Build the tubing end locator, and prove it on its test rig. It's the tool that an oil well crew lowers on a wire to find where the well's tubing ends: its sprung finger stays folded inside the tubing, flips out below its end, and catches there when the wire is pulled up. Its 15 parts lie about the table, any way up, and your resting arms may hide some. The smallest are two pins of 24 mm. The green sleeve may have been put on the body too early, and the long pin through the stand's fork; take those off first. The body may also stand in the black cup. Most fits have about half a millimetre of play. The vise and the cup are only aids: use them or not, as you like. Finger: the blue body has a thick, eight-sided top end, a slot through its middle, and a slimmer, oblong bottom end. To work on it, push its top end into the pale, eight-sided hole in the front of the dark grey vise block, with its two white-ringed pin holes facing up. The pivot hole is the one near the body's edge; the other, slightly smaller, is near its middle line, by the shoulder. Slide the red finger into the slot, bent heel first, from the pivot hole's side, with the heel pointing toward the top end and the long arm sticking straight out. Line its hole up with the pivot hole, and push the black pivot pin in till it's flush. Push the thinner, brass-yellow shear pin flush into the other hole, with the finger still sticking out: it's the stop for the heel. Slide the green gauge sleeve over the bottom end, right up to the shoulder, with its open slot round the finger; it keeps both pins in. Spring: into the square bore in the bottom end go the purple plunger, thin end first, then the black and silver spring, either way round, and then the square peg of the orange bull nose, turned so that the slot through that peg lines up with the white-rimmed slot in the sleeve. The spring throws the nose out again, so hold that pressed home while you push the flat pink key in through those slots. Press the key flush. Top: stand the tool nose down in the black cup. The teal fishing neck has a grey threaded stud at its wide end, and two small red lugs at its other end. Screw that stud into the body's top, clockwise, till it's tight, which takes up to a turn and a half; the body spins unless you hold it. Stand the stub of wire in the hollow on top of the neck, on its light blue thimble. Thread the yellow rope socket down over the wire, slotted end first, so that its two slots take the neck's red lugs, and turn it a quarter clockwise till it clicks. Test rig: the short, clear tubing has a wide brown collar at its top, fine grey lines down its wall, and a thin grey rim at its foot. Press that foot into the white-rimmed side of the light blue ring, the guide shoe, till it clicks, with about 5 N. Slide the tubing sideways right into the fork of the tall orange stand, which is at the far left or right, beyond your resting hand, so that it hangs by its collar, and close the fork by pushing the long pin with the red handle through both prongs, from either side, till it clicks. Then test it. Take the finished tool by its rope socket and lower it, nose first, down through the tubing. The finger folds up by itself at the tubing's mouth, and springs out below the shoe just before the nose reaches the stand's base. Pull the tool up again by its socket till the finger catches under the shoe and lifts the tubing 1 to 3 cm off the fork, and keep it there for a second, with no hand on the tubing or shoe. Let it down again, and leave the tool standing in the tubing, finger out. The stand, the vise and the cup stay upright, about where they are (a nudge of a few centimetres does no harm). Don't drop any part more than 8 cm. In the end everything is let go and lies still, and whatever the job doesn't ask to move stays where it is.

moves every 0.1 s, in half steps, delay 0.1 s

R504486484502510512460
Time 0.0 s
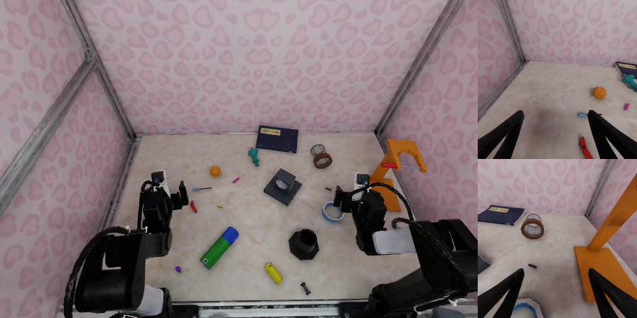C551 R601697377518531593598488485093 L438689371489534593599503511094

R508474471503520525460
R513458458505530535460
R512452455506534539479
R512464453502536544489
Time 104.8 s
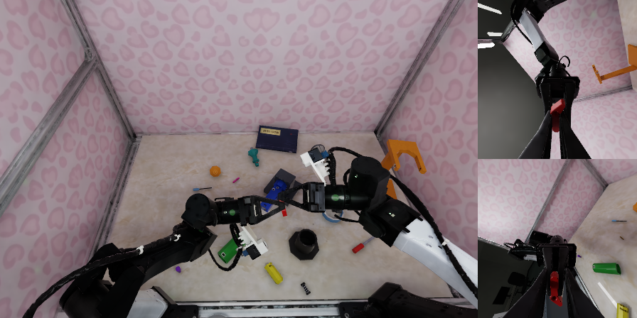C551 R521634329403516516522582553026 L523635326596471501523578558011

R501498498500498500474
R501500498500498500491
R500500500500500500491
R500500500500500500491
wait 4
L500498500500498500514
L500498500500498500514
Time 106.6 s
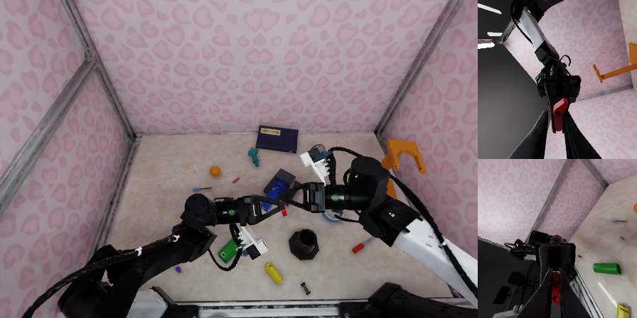C551 R521634328403516516522582553010 L523634326596471502523578559024

L501504503
L501504503
hold
hold
hold
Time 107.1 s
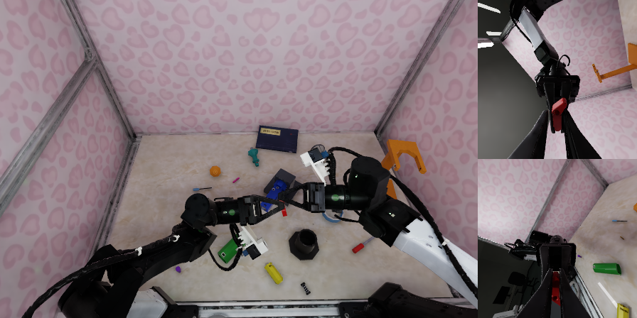C551 R521634328403516516522582553010 L523634326596471502522578558024

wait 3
R513498499 L475504498
R527496498 L451512499
R528506505501498492491 L433520501
R524518510504496484491 L426518496498504499500
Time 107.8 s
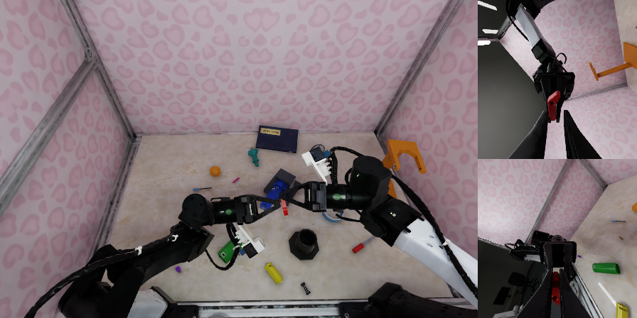C551 R523634329403516517523582552010 L519637328596472505520579558024

R508532518505492476491 L442518505492502499500
R497544529505492472491 L456526512487498499500
R492556536505492467491 L465536527480494501500
R492560536505492465491 L466550542473492502500
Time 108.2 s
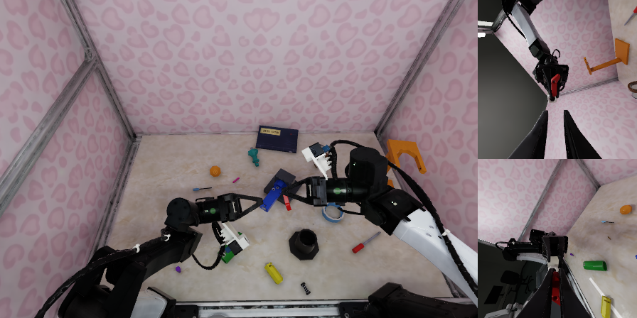C551 R524637334405525516530578555010 L510641333595472511517582555024

R495554535507494466491 L467550543473490502500
R495554539508496464491 L467550543473490502500
R496556542509498463491 L467550543473488502500
R495558543509498463491 L466550547473488502500
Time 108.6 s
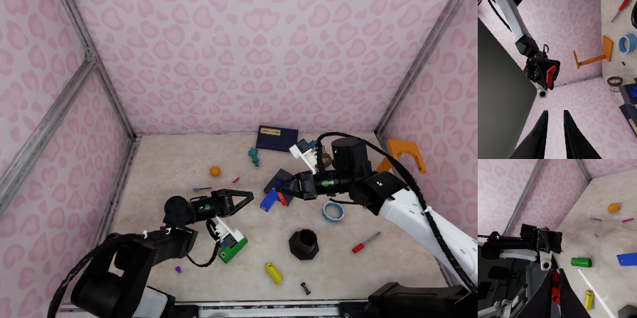C551 R522645341409539515540571559010 L504649342594477523511589545024

R496560542508496460491 L467552549471486501500
R494562541507496457491 L466554551470486501500
R496558537506496459491 L467550549471486501500
R496562535506496459491 L467548556471484501500
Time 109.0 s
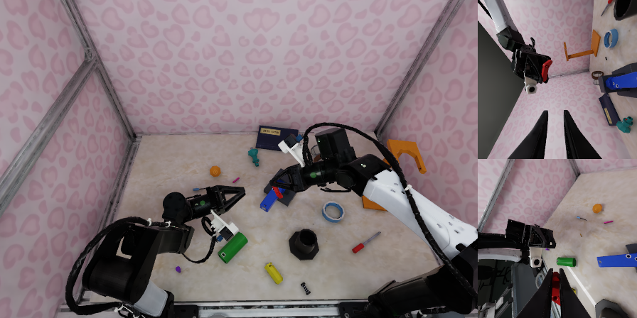C551 R521651349416552516549561562010 L500657350593482533506594534024

R498564536506496459491 L465546559471482501500
R498560536506494459491 L469546561471482501500
R498562538506494459491 L467548564470482501500
R498564538505496457491 L467550566469482502500
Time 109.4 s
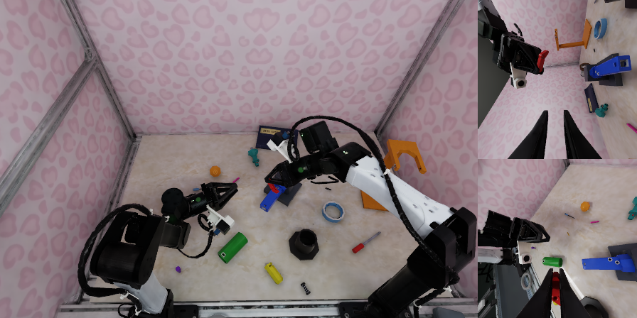C551 R518660357427566518559547565010 L493666359589490545502598519024

R499562534504496458491 L467550564469482502500
R501566535504496458491 L467552564469482502500
R503570536503496456491 L466556564469482502500
R503568536502496458491 L466554562469482502500
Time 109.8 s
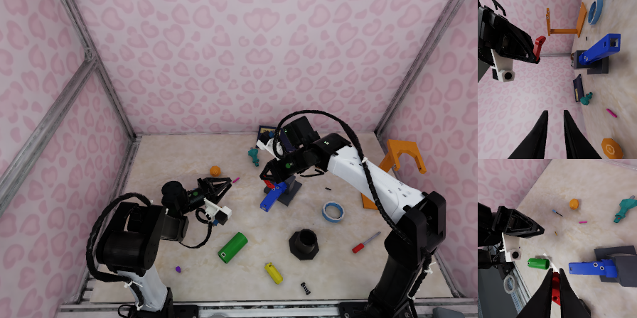C551 R516667365439577520565533568010 L488674369583498555498600505024

R502576538503496456491 L477536540478488502500
R504582538504496454491 L490518520487496499500
R506576533502496458491 L498506506494500500500
R507580531502496458491
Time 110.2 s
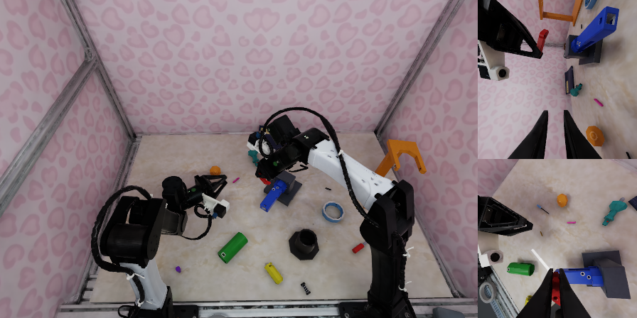C551 R515676373452585523568520570010 L485680375579505561497600495024

R509582532501496455491
R508582533503496456491 L501494503
R511586531502496458491 L502494501
R518586520499498461491 L500496500
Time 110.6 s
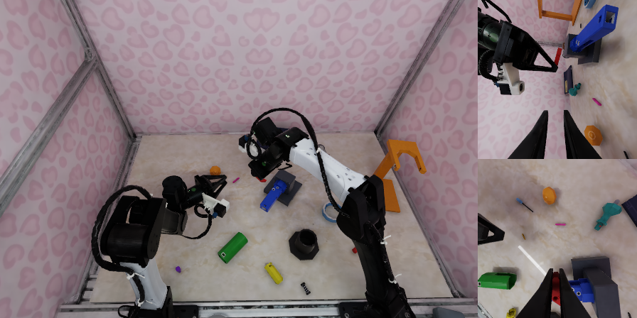C551 R512687382468591526569504572010 L484680376579506561497600494024

R519576516496498466491
R519562512497498471491
R524552505496498477491
R529544499494498483491 L503498497
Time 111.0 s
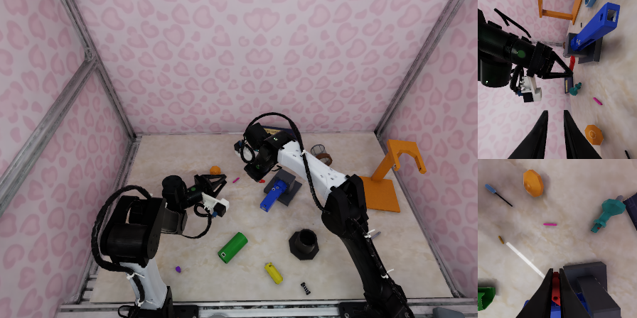C551 R513697387479594528569494572010 L484680376578506562497600494024

R528538496494498487491
R529540499494498489491
R526538495494498489491
R526528493493500491491
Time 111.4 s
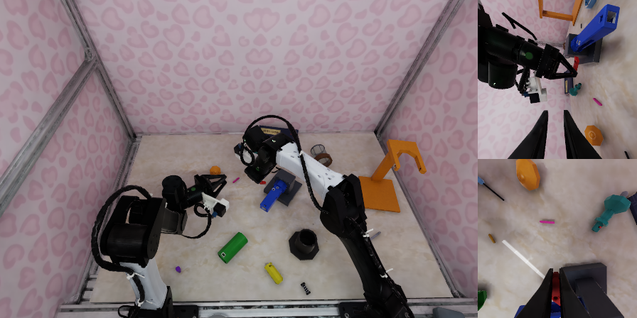C551 R514700387481594528568492573010 L484680376579506561497600493024

R530526490491502490491
R532524485489502489491
R531520482491502490491
R527520481491500490491
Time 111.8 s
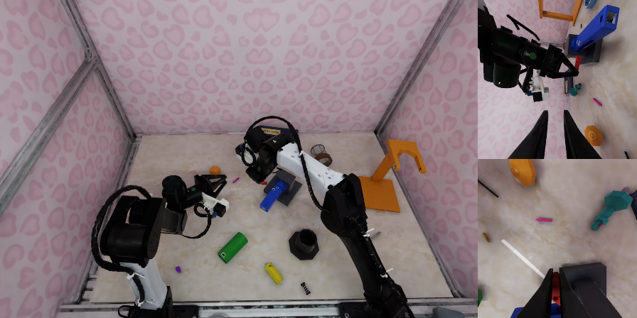C551 R516702388482595527568492573010 L484680376579506561497600493024

R524512484493500491491
R517500490496500494491
R516496492498500495491
R516496492498500495491
R516496492498500495491
R516496492
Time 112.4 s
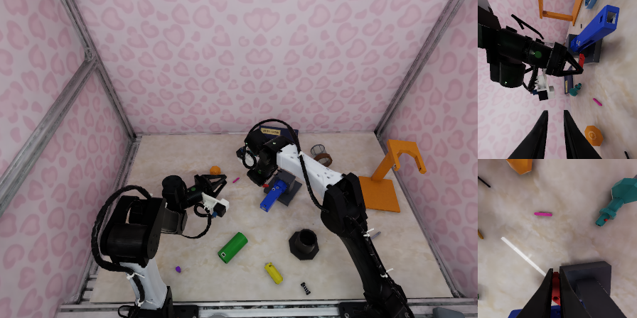C551 R517705386484596525568492573010 L484680376579506561497600493024

R514494493
R511490494
R506486496
R502488496
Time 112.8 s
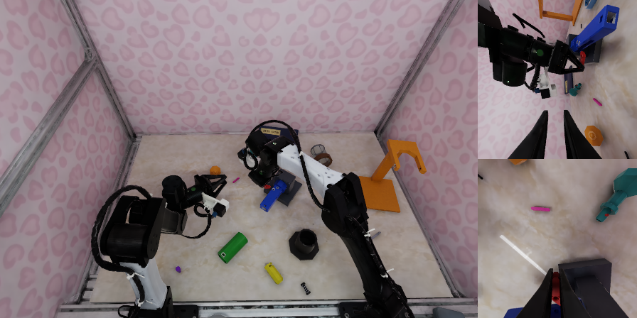C551 R519705386486596524568491573010 L484680376579506561497600493024

R501496498
hold
R499506497
R498504499
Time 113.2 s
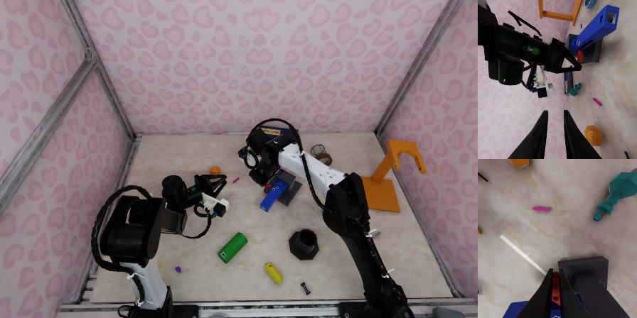C551 R519704386486596524568491573010 L484680376579506561497600493024

R498504499
R500504500
R500504500
hold
R499504502
R500504500
R499506497
R500506496496500498491
R500508494
R500506494
R500506496
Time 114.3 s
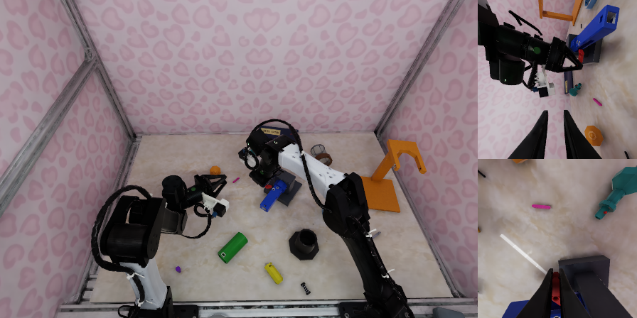C551 R520704385487596523568491573010 L484680376579506561497600493024

R499504497
hold
R497496503
R498496504
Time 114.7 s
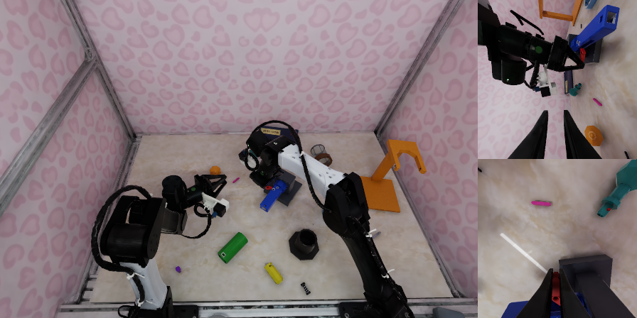C551 R520705384488597522568492573010 L484680376579506561497600493024

R497496503
R497496501
R497498501
R497498501
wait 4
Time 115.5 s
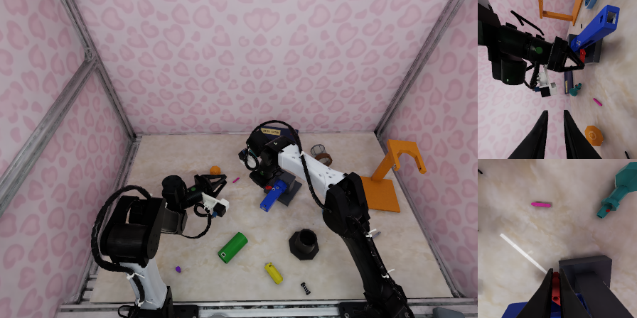C551 R520705385487597523568492573010 L484680376579506561497600493024

hold
R500496500
R500496500
R501494498
R504494495498500499491
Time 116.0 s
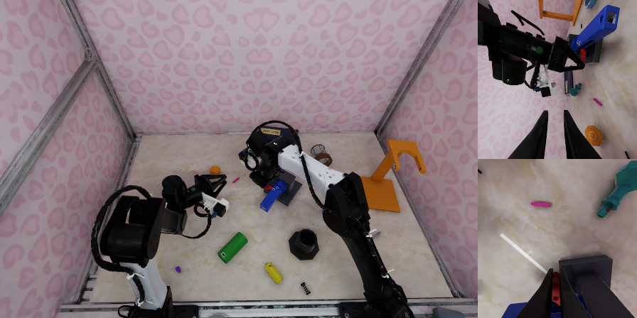C551 R520705384487597523568492573010 L484680376579506561497600493024

R506496496
R509500495
R509502493
R510502491
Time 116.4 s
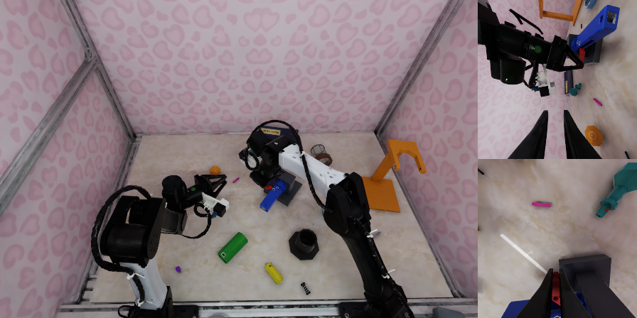C551 R520705384487597523568492573010 L484680376579506561497600493024

R507500494
R506500496
R507500494
R509500493
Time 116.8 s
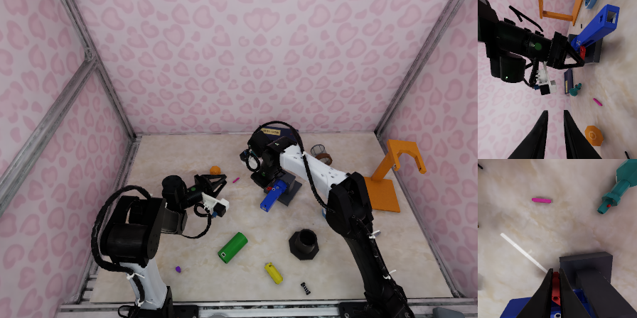C551 R521705383488597522568492573010 L484680376579506561497600493024

R505500498
hold
hold
hold
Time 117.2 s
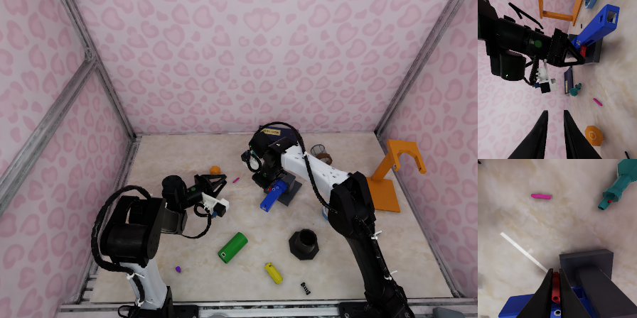C551 R522705382488597522568492573010 L484680376579506561497600493024

R503500499
R505500498498500499491
R506500496
R506500496
R509500493
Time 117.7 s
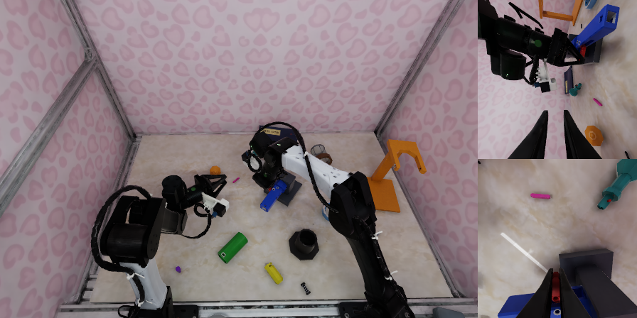C551 R522705382488597522568492573010 L484680376579506561497600493024

R510500491
R509500493
R506500496
R506500496498498499491
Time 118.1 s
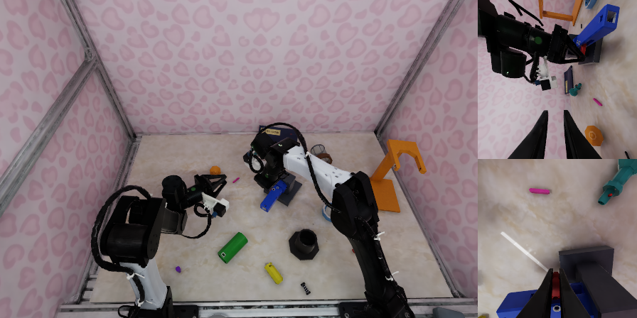C551 R524705381488597521568492573010 L484680376579506561497600493024

R509500495
R506500496
R506500496
hold
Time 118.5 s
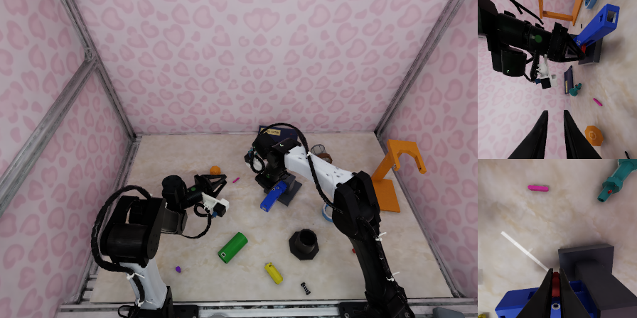C551 R525705380488597521569493572010 L484680376579506561497600493024

hold
R502500496
R500500496499494497491
R500500496
R500500496
hold
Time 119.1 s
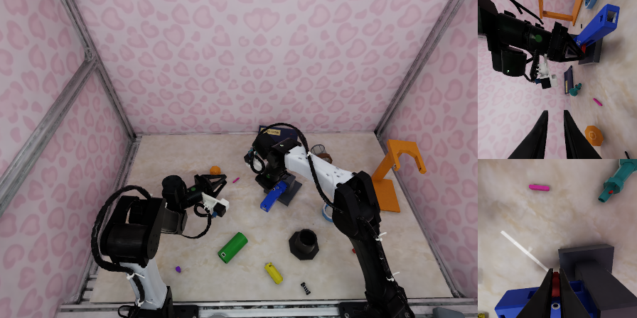C551 R525705380488597521568493573010 L484680376579506561497600493024

hold
R503498499498500499515
R503498499498502499515
R500498500500502500512
